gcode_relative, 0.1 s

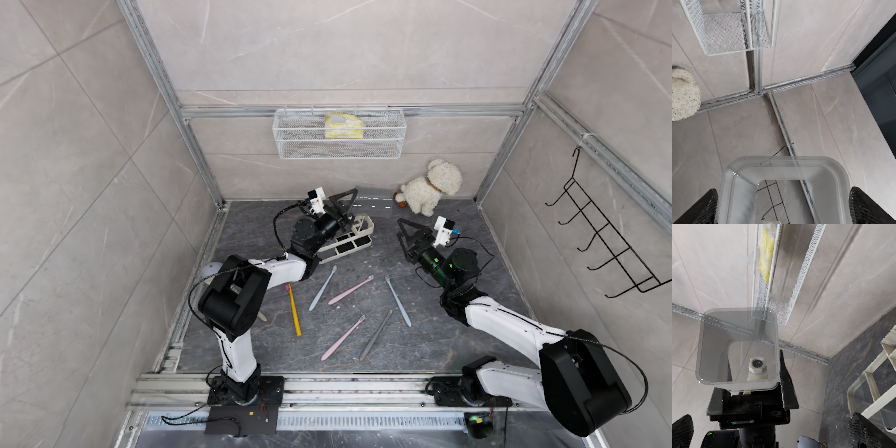R 344 -122 290, 80 59 13, 28 -18 -94, 94. L 427 7 327, 63 -70 33, -34 13 93, 73. Camera -135 56 877, 65 1 -76, 0 -100 -1

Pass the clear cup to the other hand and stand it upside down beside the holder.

T1 G91 G1 X-0.4 Y0.1 Z-0.1 A0.0 B0.0 C0.0 S94.8
T2 G91 G1 X0.4 Y0.8 Z0.6 A-0.1 B0.0 C0.3 S32.8
